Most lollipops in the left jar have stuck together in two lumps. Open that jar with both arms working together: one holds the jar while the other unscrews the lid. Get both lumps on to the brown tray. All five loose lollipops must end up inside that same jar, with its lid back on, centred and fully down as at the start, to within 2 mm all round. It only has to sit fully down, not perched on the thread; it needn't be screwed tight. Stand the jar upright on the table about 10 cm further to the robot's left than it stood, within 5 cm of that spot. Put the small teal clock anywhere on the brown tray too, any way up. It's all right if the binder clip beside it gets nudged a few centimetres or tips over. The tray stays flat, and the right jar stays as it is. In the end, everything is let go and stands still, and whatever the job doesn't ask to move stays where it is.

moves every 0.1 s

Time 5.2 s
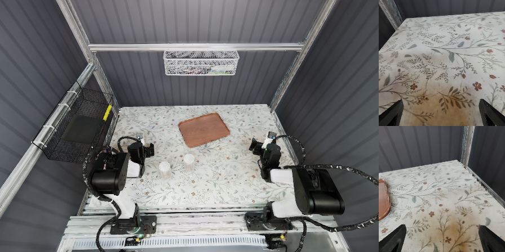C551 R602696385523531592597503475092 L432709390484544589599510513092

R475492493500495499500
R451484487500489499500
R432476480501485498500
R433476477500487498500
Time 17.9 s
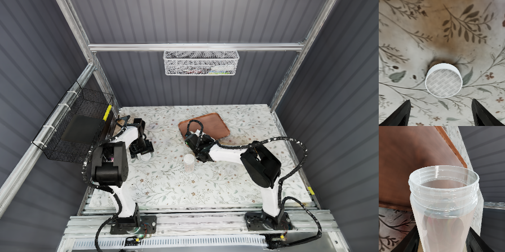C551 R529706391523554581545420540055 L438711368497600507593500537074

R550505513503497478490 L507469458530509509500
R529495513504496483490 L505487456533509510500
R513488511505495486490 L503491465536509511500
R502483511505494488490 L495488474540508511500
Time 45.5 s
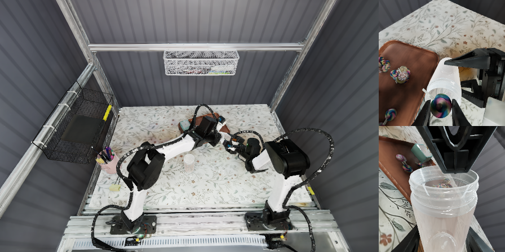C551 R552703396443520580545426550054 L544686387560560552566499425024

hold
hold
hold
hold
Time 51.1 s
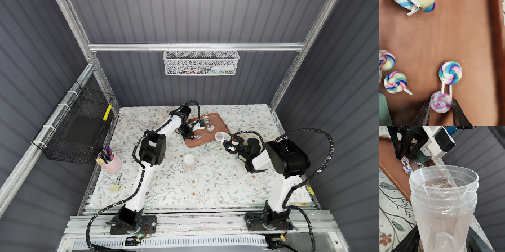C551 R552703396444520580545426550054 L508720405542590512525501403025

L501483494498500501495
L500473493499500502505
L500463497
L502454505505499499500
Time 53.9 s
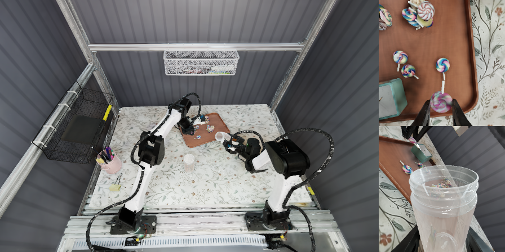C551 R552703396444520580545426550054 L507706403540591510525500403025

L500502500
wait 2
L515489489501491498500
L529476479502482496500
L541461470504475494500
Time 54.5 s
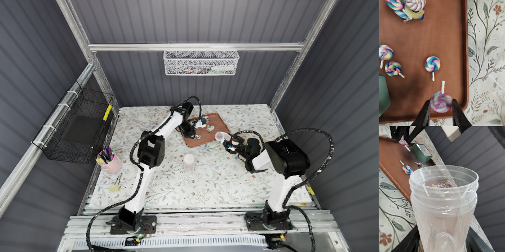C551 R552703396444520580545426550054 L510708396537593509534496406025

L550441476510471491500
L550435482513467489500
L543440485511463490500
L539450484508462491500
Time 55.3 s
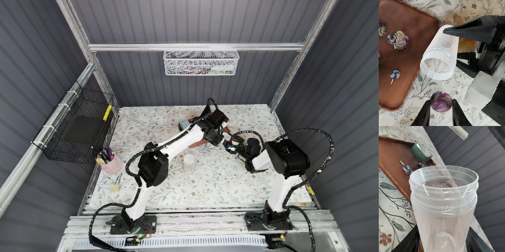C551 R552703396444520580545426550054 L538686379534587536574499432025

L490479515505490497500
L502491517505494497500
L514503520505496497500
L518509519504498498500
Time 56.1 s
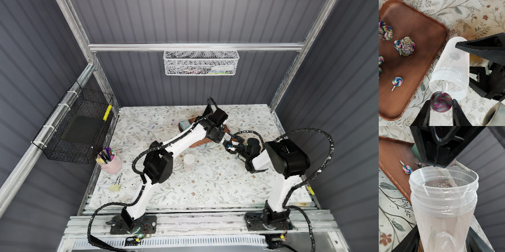C551 R552703396444520580545426550054 L541689386533585541579499438025

L509507508
L507505506
L507505505
L507505505
L507505505
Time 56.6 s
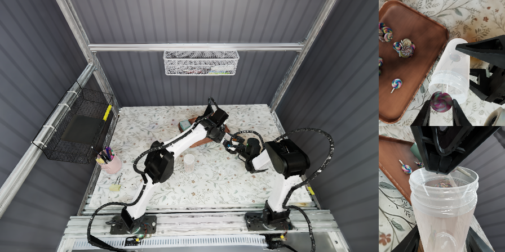C551 R552703396444520581545426550054 L542689387533585541579499438025

L506505504
L504503503
L502501502
hold
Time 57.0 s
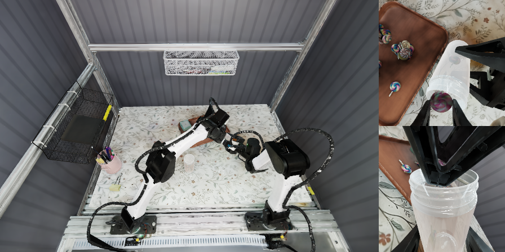C551 R552703396444520581545426550054 L543691387533584542579500438025

hold
hold
L500499501501500500514
L500499501501500500512
L500499500500500500507
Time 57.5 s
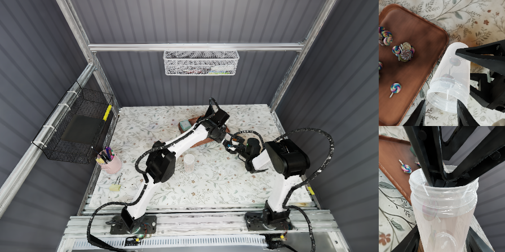C551 R552703396444520581545426550054 L544690388534584543579500438037

hold
L481484490
L463470481
L453485496497502503505
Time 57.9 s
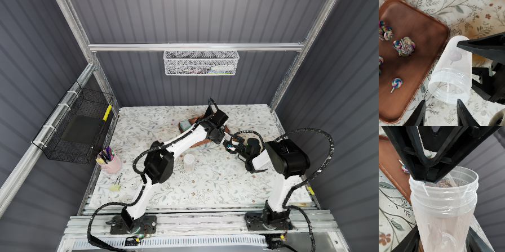C551 R552703396444520581545426550054 L539690385532585542578501438037

L452496519496504502505
L455517541495506503509
L457539545491508506506
L463550541489511507508
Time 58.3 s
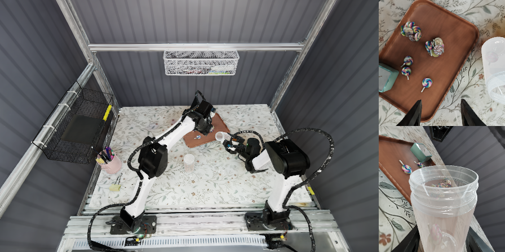C551 R552703396444520580545426550054 L524692401529586541579503438047

L466554534487513508506
L478540515490512505500
L488525499492509503500
L496523486494507501500
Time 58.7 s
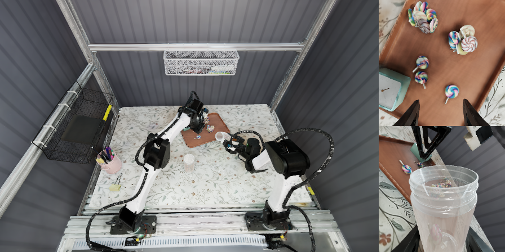C551 R552703396444520580545426550054 L516705411526590534575504434052

L502529486495506499500
L502534487495504499500
L504524493498503497500
L506514498501503496500
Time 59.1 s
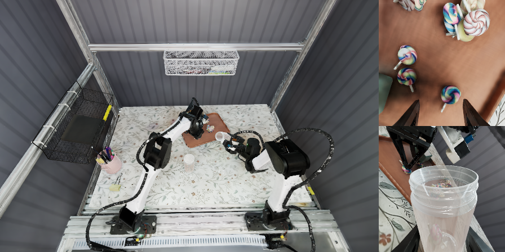C551 R552703396444520580545426550054 L515716408525592530573502432052

L506514497500503497500
L504513496500502497500
L504511495499502497500
L503511493498502498500
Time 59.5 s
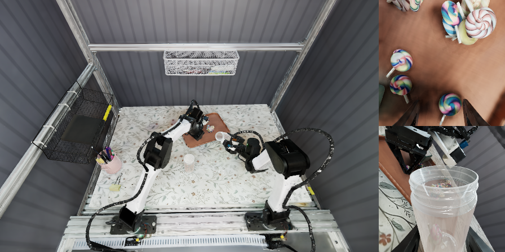C551 R552703396444520580545426550054 L516720409527591531573502431052

L501507493497502499500
L501504493498502499500
L500504492497502499500
L500505492497502500500
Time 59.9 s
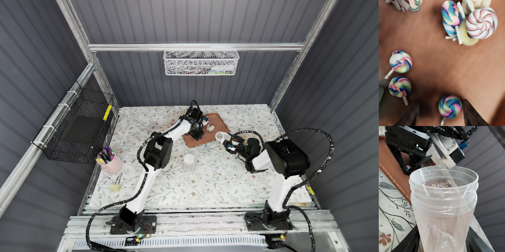C551 R552703396444520580545426550054 L517720409528591532573502431052

L500504492497502500500
L500504492497501500500
L500504492497501500500
L499504492497501500500
L499504492497501500500
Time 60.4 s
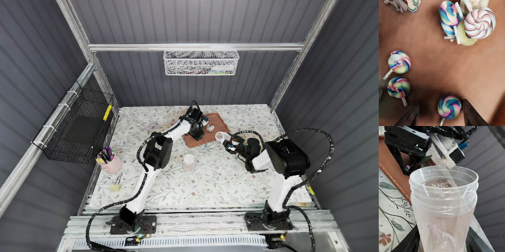C551 R552703396444520580545426550054 L517720409529590532572502431052

L498504493497501501500
L498503494497501501500
L498503495
L498502496
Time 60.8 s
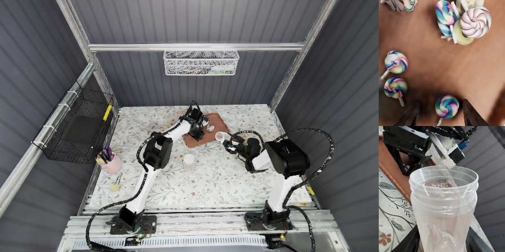C551 R552703396444520580545426550054 L517720408530590531572501430052

L498502497
L498502497
L498502497
L498502497
L498502497
L498502498
L498502498
L498502499
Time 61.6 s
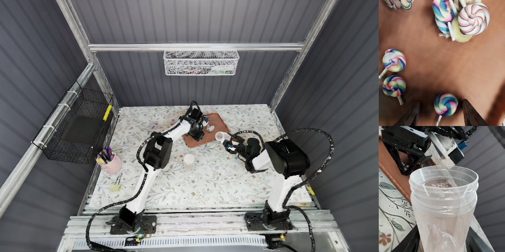C551 R552703396444520580545426550054 L517720408529591530571501429052

L499502500
hold
hold
hold
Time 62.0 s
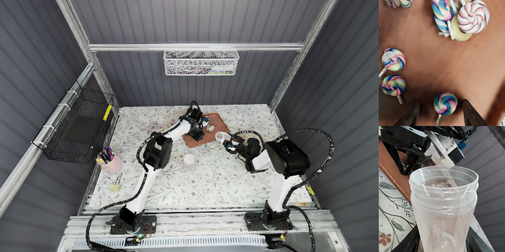C551 R552703396444520580545426550054 L517720407529591530571500429052

hold
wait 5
L500501500500499500467
L501501500500499500467
L502501500500500500482
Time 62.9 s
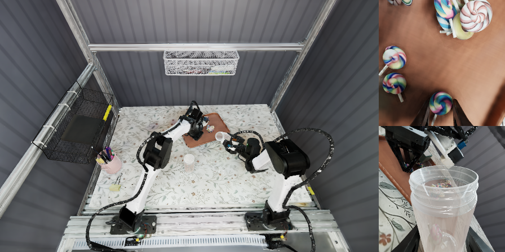C551 R552703396444520580545426550054 L517720407528591530572500430027

L502501501501500499493
L502501501501500499493
L502501501501500499493
L502492501
L502483500
L505458498501502499490
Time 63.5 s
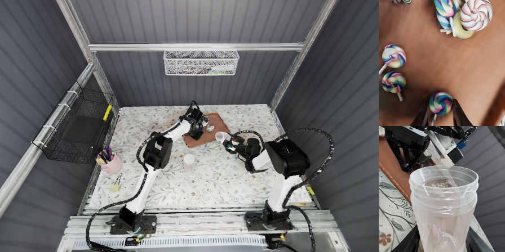C551 R552703396444520580545426550054 L516720406527592528572500431027

L507433496502503499490
L521419487507510493504
L533417475511517488500
L538423458512523485490
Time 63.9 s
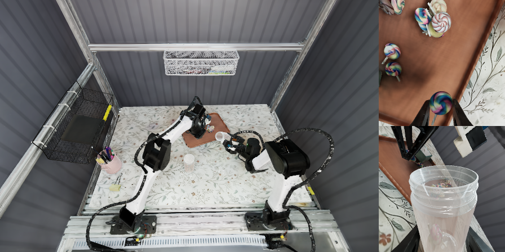C551 R552703396444520580545426550054 L520707397529593522567497426027

L545416456515527482490
L550410461519528478504
L551408466521528476500
L537427481518521480490
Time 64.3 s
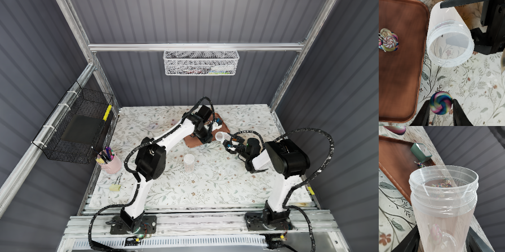C551 R552703396444520580545426550054 L532691379545588517546493411027

L525445496515513484490
L515460507513508488504
L508467513512504490500
L516479519512503490490
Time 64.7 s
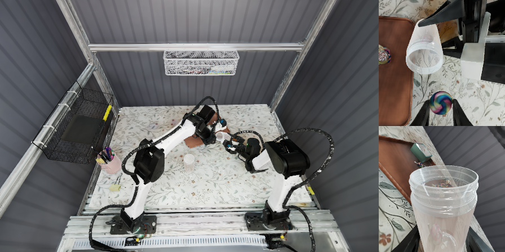C551 R552703396444520580545426550054 L535687376550585516539494408027

L525490524512503490490
L526494524510502491504
L525500522508502493500
L524499520507502494490
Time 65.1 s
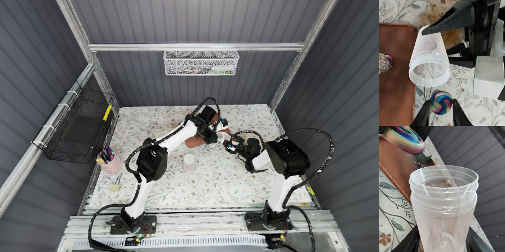C551 R552703396444520580545426550054 L538691380552584517539495408027

L523493519508502493490
L521486517509501493504
L518482514509501493500
L515481513508501493490
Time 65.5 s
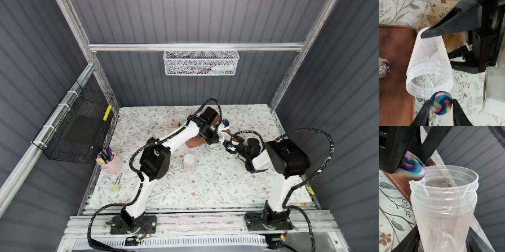C551 R552703396444520580545426550054 L541693381552583517538495408027

L513481513508501493490
L513482513508501494504
L513482513508501494500
L511484511507501494490
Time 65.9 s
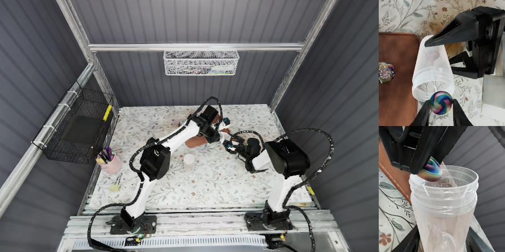C551 R552703396444520580545426550054 L543690383555581520538498407027

L507491507505501496490
L504497503502500498504
hold
L500500499500500500490
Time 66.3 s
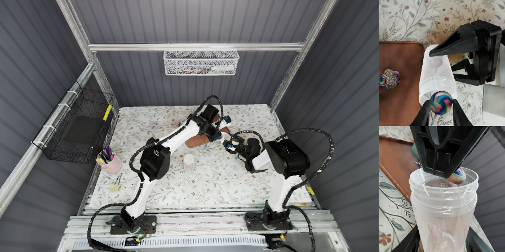C551 R552703396444520580545426550054 L544688385558578523538500407027

hold
L499501499499500501504
L498501499
L498501499499500501490
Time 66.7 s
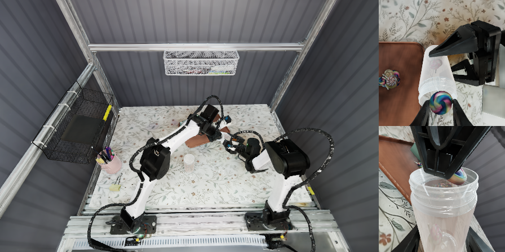C551 R552703396444520580545426550054 L544688385558578523538500407027

L498501499
L499501499499500501504
hold
L499500500500500500490
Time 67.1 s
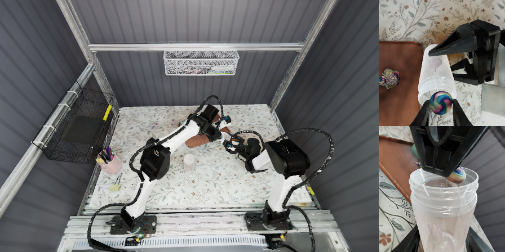C551 R552703396444520580545426550054 L544688385557579523538499407027

hold
L499502500500500500504
hold
L500502499500500500514
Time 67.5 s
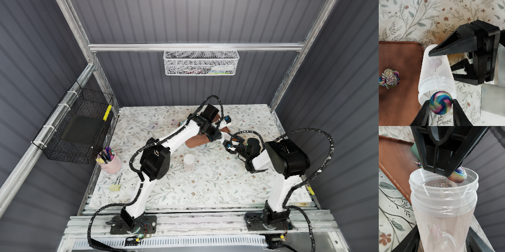C551 R552703396444520580545426550054 L544688385557579523538499407028

L500501499500500500510
L500502500500500500506
L500501500
L482484492
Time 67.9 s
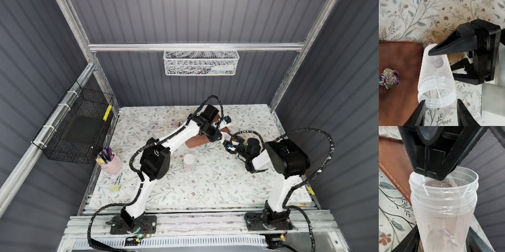C551 R552703396444520580545426550054 L544689384557579522538499407037

L465467484
L462470494500489500500
L466470513503478498500
L472485529503468498505
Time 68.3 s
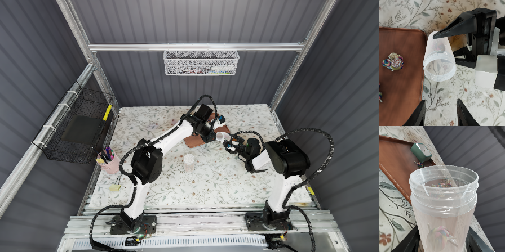C551 R552703396444520580545426550054 L535685382554580526546498411038

L474504535501463500505
L473511538500460500507
L472510542501458500500
L471514543501457500505
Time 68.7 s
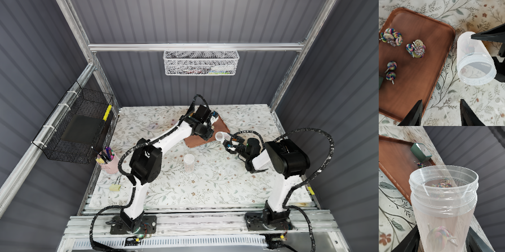C551 R552703396444520580545426550054 L529689391542581541572497431045

L469519543500456501500
L469519543500456502505
L469513544501456501500
L468508543502456501505
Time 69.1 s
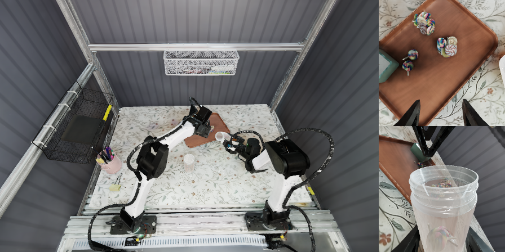C551 R552703396444520580545426550054 L523697403523583551593498463051

L465509540502456502500
L463512537500456503505
L461516534499456504500
L467514521499467504500
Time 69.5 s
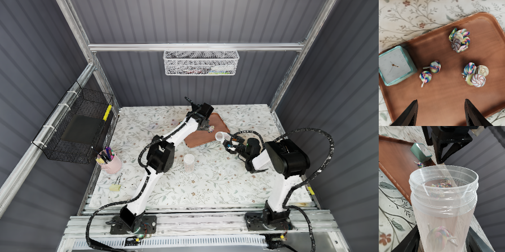C551 R552703396444520580545426550054 L518701417503582557600497499056

L471511509499478505500
L477507499498487505500
L485503502500491504500
L488506506501493503500
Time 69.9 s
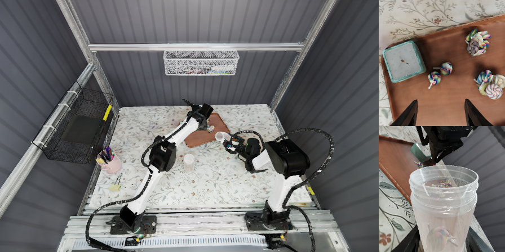C551 R552703396444520580545426550054 L514704417496584555600498509056

L489511508501494503500
L489514509501495503500
L490515511502495503500
L490509511503495503500
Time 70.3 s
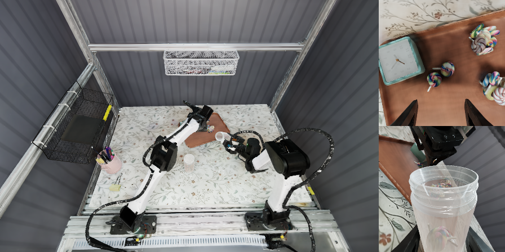C551 R552703396444520580545426550054 L514709418495584553599499510056

L490504509503495503500
L490499508503495502500
L490496508503495502500
L490496507503495502500
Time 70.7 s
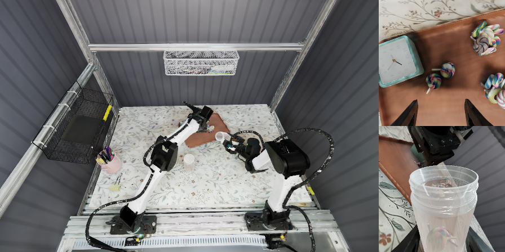C551 R552703396444520580545426550054 L514710418495584553599500511056

L490496507503495502500
L490497506502496502500
L493498504502497502500
L496500502
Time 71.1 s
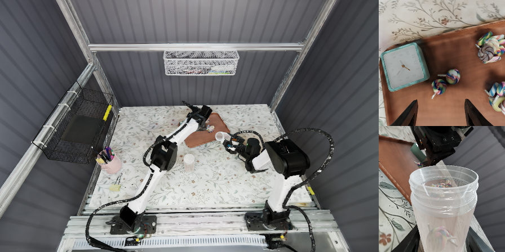C551 R552703396444520580545426550054 L511709421491583556599501514056

hold
L501502498
L501501498
L502500498
L502500498
L502500498
L501500498
hold
L506505501
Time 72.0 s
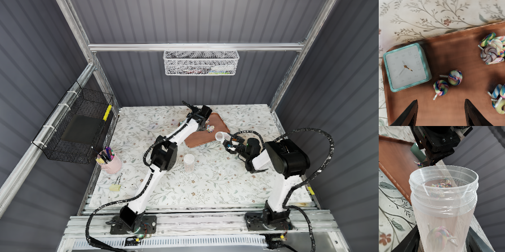C551 R552703396444520580545426550054 L511710421490583556599501515056

L511511502501499500500
L510516505
L507522504500497501500
L503520504
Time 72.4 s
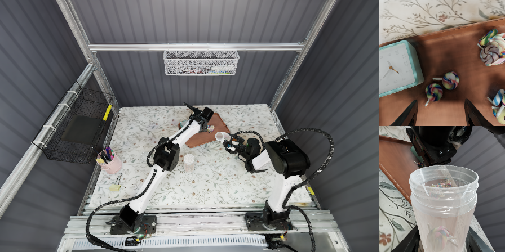C551 R552703396444520580545426550054 L513715422490582556599501516056

L499517505
L497514503
L498513504
L499512503
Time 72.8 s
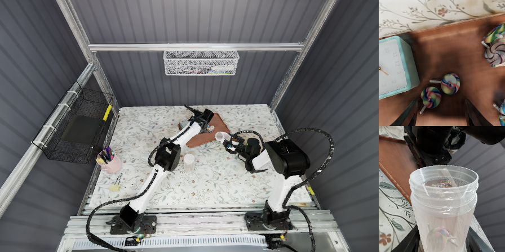C551 R552703396444520580545426550054 L514718423489582556599502517056

L499509502
L499508501
L498507501
L498506501
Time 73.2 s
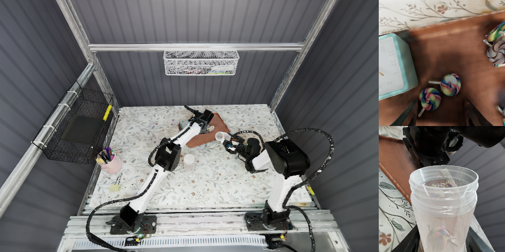C551 R552703396444520580545426550054 L514720423489582556599502517056

L499504501
L499504501
L498503500
L498503499
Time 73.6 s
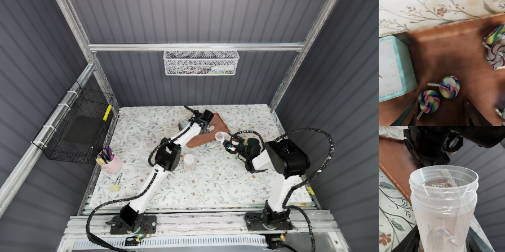C551 R552703396444520580545426550054 L514720424489581557598501517056

L498503499
L498503498
L498503498
L498503498
L498503497
L498503497
L497502498
L496501500
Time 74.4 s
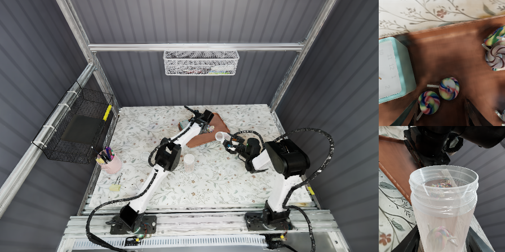C551 R552703396444520580545426550054 L514720424489581558598501518056

L497501500499500500463
L498501501499500500463
L497501500499500500480
L498501500499500500495
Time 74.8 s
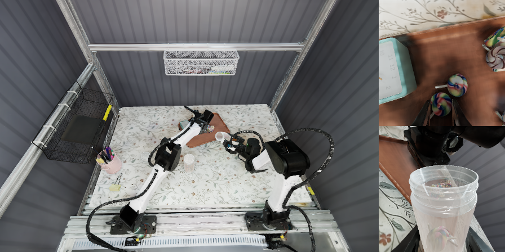C551 R552703396444520580545426550054 L514720424489581558598501518025

L498501500499500500495
L498501500499500500495
L503500498499501500505
L507500495
L506491494501503500500
L506482494503505500500
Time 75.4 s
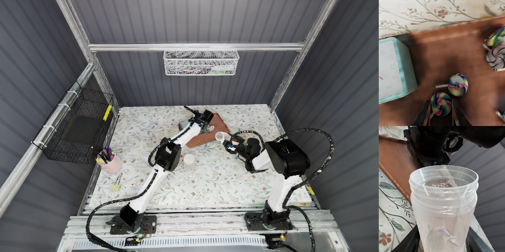C551 R552703396444520580545426550054 L513720424489581558598501518025

L502472493504510500500
L501462494505514500500
L503452496506518499500
L507442501509520496500
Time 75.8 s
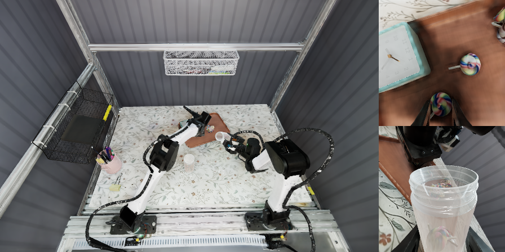C551 R552703396444520580545426550054 L509719417490583554599507507025

L512443509511516494500
L516447513512511492500
L518455515512507492500
L516464512510505494500
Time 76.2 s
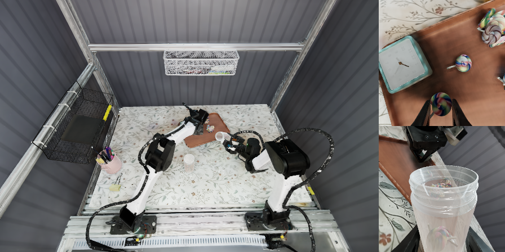C551 R552703396444520580545426550054 L509714417496583556600506498025

L514466510509504494500
L514466510509503494500
L513467509509502494500
L510472508507501495500
